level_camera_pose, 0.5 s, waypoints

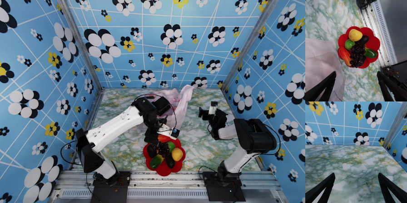R 390 726 558, 2 24 97, 100 -2 -2, 92. L 33 610 289, 29 96 -8, -38 4 -93, 91. Camera 842, 0 76 65, 100 0 0
R598682389502524597600498498092 L508653322529596492462504407091

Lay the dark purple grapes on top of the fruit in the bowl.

R598682390 L507647320530595488462501407092
